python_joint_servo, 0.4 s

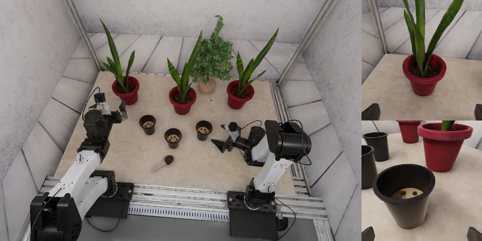R joints -1 106 14 65 -58 -23, 293 -168 69, 50 84 -23, 86 -51 -1, 96. L joints 2 46 19 17 -3 -2, 316 324 223, 98 8 -17, 8 -100 4, 95. Camera -174 -5 881, 55 3 -84, 7 -100 1
right.servo_j([-0.020, 1.851, 0.245, 1.133, -1.014, -0.403])
right.gripper.move(0.096)
left.servo_j([0.026, 0.801, 0.328, 0.289, -0.051, -0.043])
left.gripper.move(0.095)

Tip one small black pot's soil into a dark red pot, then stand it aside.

right.servo_j([0.006, 1.906, 0.274, 1.184, -1.115, -0.386])
